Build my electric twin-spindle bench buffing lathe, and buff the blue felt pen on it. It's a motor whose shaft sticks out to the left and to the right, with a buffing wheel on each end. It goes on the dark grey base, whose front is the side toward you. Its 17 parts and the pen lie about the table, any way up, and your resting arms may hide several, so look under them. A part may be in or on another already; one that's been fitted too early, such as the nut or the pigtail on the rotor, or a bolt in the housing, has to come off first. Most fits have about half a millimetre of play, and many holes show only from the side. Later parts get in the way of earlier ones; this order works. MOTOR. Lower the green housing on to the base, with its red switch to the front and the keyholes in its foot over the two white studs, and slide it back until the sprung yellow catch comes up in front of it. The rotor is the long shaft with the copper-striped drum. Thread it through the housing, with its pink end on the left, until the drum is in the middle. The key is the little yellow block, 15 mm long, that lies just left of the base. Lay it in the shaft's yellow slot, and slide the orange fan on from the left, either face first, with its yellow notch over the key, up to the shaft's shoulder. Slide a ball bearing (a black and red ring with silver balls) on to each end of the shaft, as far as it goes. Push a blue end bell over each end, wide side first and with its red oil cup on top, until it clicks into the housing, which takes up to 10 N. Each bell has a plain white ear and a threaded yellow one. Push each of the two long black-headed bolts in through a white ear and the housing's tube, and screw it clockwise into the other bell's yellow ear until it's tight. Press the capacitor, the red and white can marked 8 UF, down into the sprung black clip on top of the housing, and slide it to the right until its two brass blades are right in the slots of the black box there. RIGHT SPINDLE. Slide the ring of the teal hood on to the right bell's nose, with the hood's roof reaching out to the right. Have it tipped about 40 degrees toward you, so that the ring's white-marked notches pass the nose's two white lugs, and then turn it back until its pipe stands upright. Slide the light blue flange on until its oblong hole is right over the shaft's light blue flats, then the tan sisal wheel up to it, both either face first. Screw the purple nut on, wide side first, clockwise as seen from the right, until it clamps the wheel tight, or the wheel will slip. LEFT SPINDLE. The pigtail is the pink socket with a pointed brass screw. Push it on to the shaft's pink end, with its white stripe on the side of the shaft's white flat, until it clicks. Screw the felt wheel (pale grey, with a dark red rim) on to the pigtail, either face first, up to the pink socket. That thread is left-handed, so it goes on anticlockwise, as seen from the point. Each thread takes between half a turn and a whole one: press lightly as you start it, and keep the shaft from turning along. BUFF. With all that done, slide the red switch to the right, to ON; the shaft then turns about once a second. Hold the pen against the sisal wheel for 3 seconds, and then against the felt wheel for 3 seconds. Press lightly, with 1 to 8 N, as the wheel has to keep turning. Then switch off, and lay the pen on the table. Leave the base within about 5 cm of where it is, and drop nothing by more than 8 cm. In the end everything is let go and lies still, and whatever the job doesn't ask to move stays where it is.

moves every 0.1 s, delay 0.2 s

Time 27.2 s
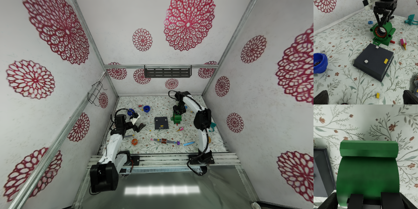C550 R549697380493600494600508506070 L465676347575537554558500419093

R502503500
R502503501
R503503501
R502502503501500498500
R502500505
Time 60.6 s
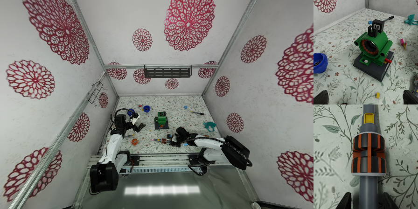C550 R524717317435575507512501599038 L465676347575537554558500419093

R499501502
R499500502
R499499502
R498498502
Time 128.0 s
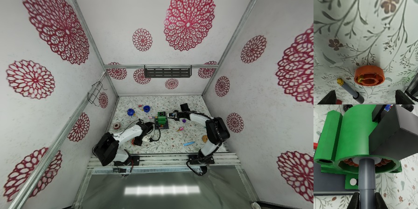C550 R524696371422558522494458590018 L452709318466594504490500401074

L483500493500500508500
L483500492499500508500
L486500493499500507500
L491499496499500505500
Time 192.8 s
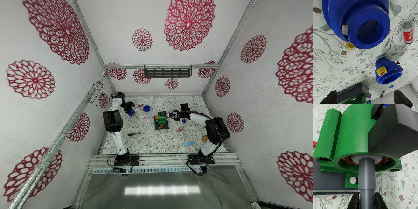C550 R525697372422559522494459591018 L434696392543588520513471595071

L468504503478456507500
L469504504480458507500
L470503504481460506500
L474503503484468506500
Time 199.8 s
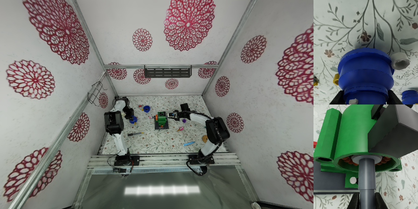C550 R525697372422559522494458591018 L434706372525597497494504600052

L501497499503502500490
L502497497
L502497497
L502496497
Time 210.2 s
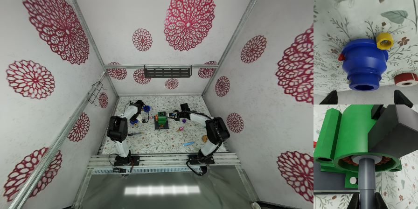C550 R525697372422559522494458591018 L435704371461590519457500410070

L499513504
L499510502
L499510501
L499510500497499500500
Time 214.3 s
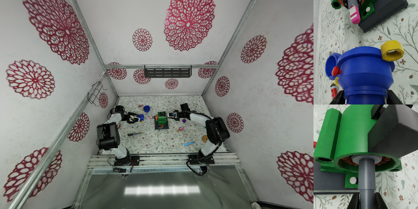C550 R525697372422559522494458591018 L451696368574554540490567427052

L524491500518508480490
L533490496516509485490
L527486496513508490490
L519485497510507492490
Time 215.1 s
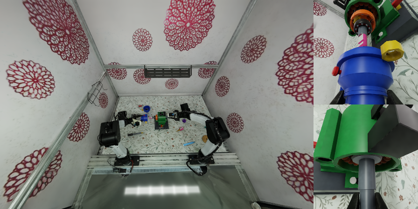C550 R525697372422559522494458591018 L460697369586529542501581442052

L504495494502503496490
L503496496502502497490
L501497498
L500497500
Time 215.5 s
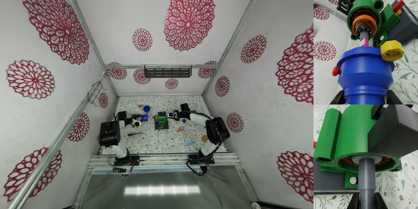C550 R525697372422559522494458591018 L461696367588525540503582443052

hold
hold
hold
L507499504499498501490
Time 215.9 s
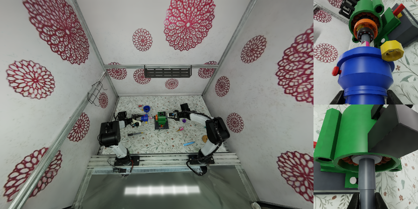C550 R525697372422559522494458591018 L461695367589523540503583444052

L514499508498496501490
L524499508498496501490
L530499509500496502490
L530498510501495503490
L529497512503494503490
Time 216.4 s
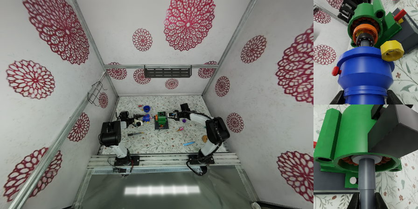C550 R525697372422559522494458591018 L469695366590523537504581441052

L529497512503494503490
L529498511503495502490
L523499511503495502490
L522500507503497501490
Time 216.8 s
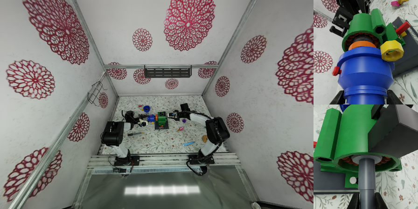C550 R525697372422559522494458591018 L479695367590524537502581441052

L512502506502497501490
L512501506503498501490
L511501504503499501490
L509500503
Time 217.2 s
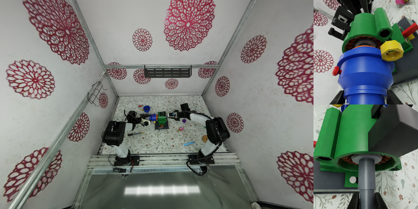C550 R525697372422559522495459591018 L482695368588524540504581442052

L505500503
L504500503
L503500503
L501500503
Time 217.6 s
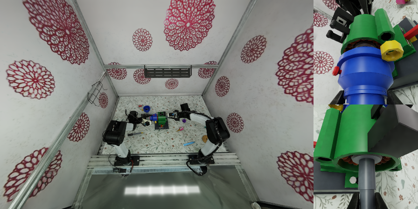C550 R525697372422559522494458591018 L484695368589524539503582443052

L500500502
L499500502
L499500502
L499500502
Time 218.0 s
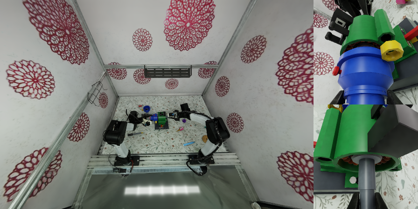C550 R525697372422559522494458591018 L484695368589524540503582443052

L499500502
L499500502
L499500502
L499500502
L499500502
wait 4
L503498502
L506498502500501499490
L509498502
L510497503
L510497502
L511498501
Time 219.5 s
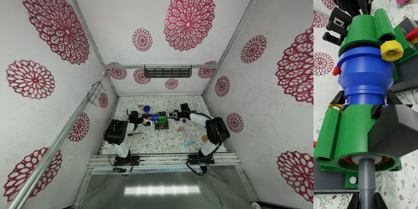C550 R525697372422559522494458591018 L486695369589524539503582443052

L511499501
L513499500
L512499501
L510499501
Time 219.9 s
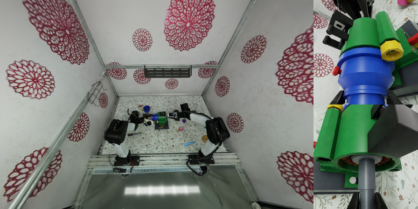C550 R525696372422559522494458591018 L488695369589524539503582443052

L508499500
L508500500
L508499500
L508499500
L508499500
L508499500
L508499500
L508499500
L508499500
L508499500
L508499500
R500500499500500500540 L508499500500501500540
R500500499500500500540 L508499500500501500540
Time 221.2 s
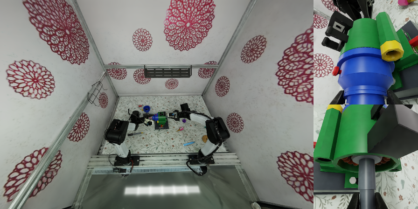C550 R525696372422559522494458591018 L489695369589524539503582443052

R500501498499500500540 L507499500500501500535
R502504495497500499516 L500500502500500500505
R502505493496500498510 L496502502
R502506493496499498500 L496502502
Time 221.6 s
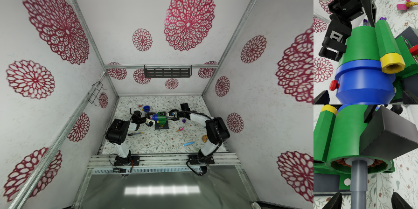C550 R524695373421557525496455589068 L492694368590523537502583444093

R502505494497499498500 L497501501
R502504495 L498500500
R501502496
R501502496
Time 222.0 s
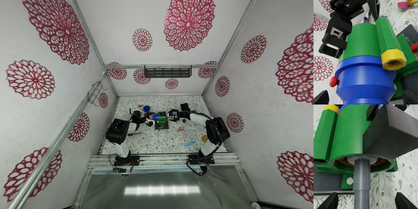C550 R525696372422558523495458591070 L491695369589524538502582443093

R500501496500498500500 L500500498
R506497494 L495501496
R512493492499497501500 L490503495499501500500
R518482484497496504500 L480503490497501501500
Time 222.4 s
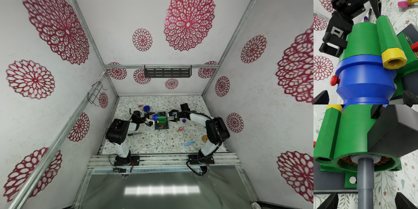C550 R525697371423559522494459591071 L491695369589524539503582443093

R522469477496495507500 L473503483495501501500
R516459461495490512500 L467501483489498502500
R508455447493485516500 L465499485485495503500
R505465431489481520500 L464496498478490505500
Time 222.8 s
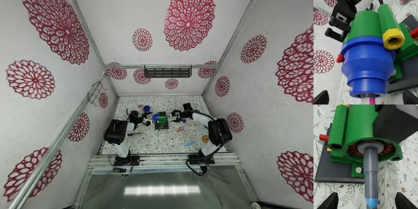C550 R533692368421559519494462592071 L482695370587525542504581442093

R506475421486479523500 L464494508472486506500
R508493419481481522500 L465492519468482507500
R507505421479483522500 L465497521465478508500
R505510435478488518500 L471507519461477508500
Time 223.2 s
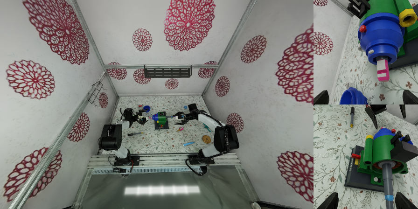C550 R536684350411546500484469593071 L469689376579536549510571430093

R504512448479492515500 L476515517458476508500
R501505467484496512500 L480523517456475508500
R500499480489498509500 L482527515456474508500
R499493489493500507500 L488529514457474508500
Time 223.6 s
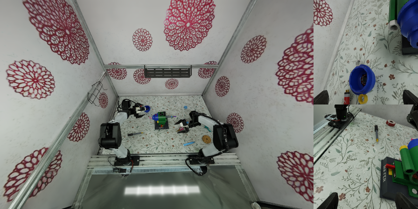C550 R538690334408535483476483595071 L461685387565556552524549416093

R499493493494501506500 L494528514458474509500
R499494494494502505500 L503530515461476509500
R499494495494502505500 L508532514463478509500
R499496495494502504500 L509529509469483507500
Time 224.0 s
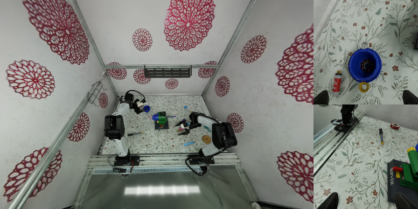C550 R538689332407533481475483595071 L459690399549576542542522412093

R499497496495501503500 L508526505475487506500
R500499498497501502500 L503518495482491505500
L501511489487495504500
L500506486491497503500
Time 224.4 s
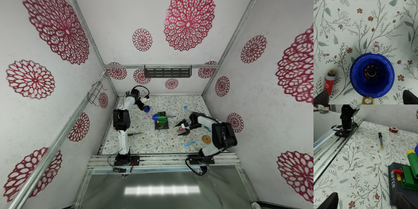C550 R537688331406528481477486596071 L462696407540586531553505415093

L501504488493499502500
L502505490495500501500
L502505491495500501500
L502504493496500501500
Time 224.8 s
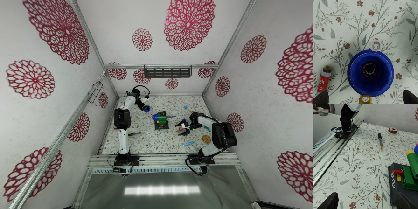C550 R538688331406528481477487597071 L462697405539588528555502417093

L501504495
L500502498
L500501500
hold
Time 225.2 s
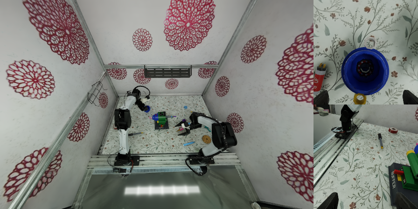C550 R538688331406528481477487597071 L462698403538589524555499417093

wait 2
L504509505502500500500
L509519510
L513528512
L514536510
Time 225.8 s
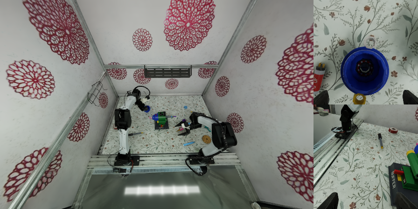C550 R538688331406528481477487597071 L463698404538589525555500417093

L511532507500500500500
L508525505
L504514505
L501508503
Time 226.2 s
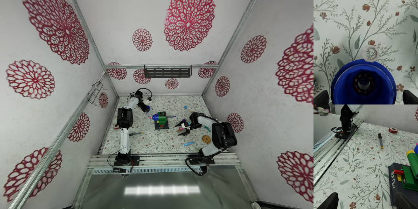C550 R538688331406528481477487597071 L467708406538590524555499416093

L500506501
L500506500
L500506499
L500506499
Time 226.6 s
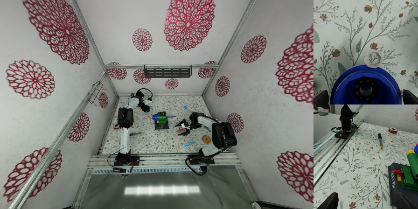C550 R538688331406528482477487596071 L467708407538589525555500416093

L500505499
L500502500
hold
hold
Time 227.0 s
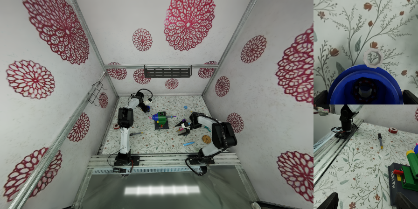C550 R538688331406528482477487596071 L467710407538589525555500417093

hold
hold
hold
L500500499500501500460
L500500499500501500460
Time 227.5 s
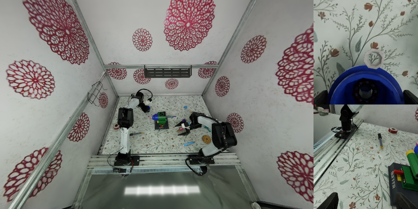C550 R538688331406528482477487596071 L467710407538589525555500417093

L500500499499501500460
L500499499499501500460
L500499499499500500460
hold
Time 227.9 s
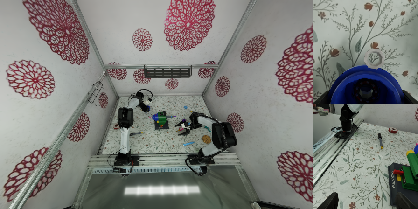C550 R538688331406528482477487596071 L467710407538589525555500417084

hold
hold
hold
hold
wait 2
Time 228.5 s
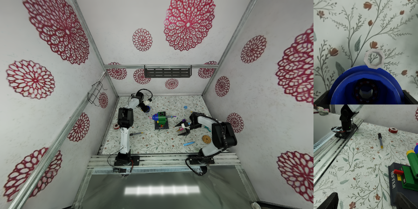C550 R538688331406528481477487596071 L467710407537590524555500417084

hold
L501485499501502499490
L502471497500503499490
L501453494505508497490
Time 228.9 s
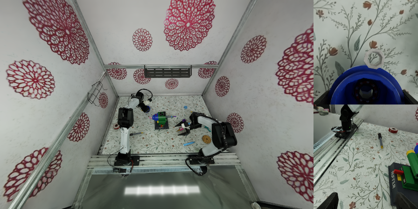C550 R538688331406528481477487596071 L467710406537590523555499416084

L500442491511513495490
L494437471516521491490
L488424456523526487490
L484416446529530485490
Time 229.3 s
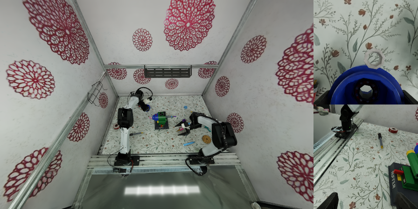C550 R538688331406528481477487596071 L468701404541588522546501411084

L487414448535532483490
L501429449537534482490
L512445446537535482490
L523461443536536483490
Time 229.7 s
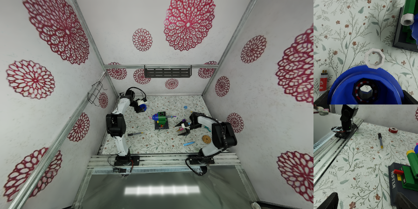C550 R538688331406528481477487596071 L460679386558576530524519405084

L529467444536536483490
L536471445537535482490
L540474445537534481490
L545481446537533481490
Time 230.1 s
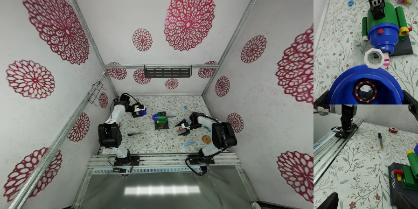C550 R538688331406528481477487596071 L466674368576559526498542409084

L549485447536532481490
L556493449535531481490
L561500451534529482490
L566508453533528482490
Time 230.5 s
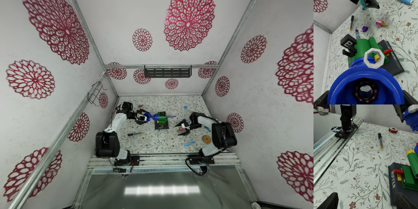C550 R538688331406528481477487596071 L480675352589543514480566428084

L567512456532526482490
L564514460529524482490
L560515463525522482490
L547512473520516485490
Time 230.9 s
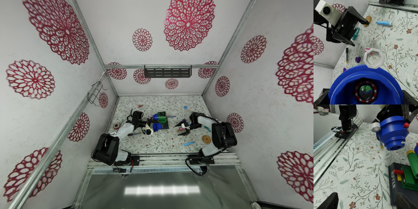C550 R538688331406528481477487596071 L502686334595531494470583454084

L535506479516512487490
L520494492513506489490
L509489499510501491490
L502489501507499494490
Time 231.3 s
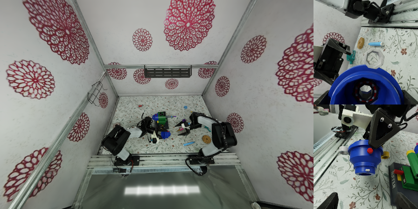C550 R538688331406528481477487596071 L516693325595524480470590469084

L499492500505499495490
L498495499503499497490
L498495498502500497490
L499496498
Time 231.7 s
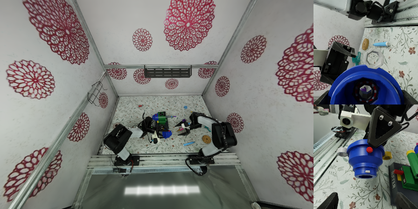C550 R538688331406528481477487596071 L516692325596522481474592473084

L499495499
L500495499
L500496499
L500497499
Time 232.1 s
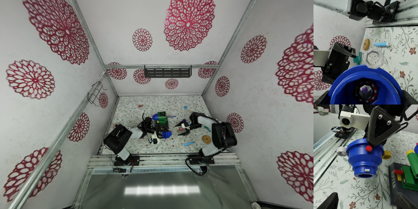C550 R538688331406528481477487596071 L516691325596521482475593473084

L499498499
hold
hold
hold
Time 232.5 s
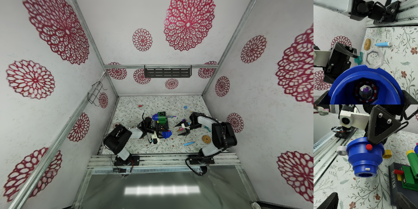C550 R538688331406528481477487596071 L516691325596520482475593474084

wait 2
R489504502498501499500
R479507505495503499500
R471507501498502500500
R467502501503501501500
R469499503506500502500
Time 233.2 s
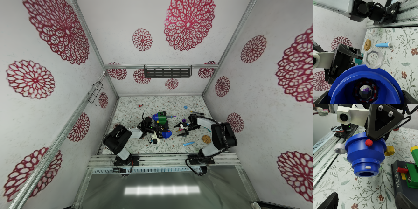C550 R534692329406529480478493597071 L516690325596520481476593474084

R472497506507501503500
R477496507507501503500
R482494506507501503500
R487490507508500503500
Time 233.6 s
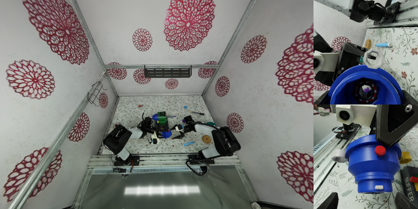C550 R526696326407529479476494597071 L516690325596520481476594474084

R492489507508500503500
R495490506507500503500
R495491505506500502500
R496491504506500502500
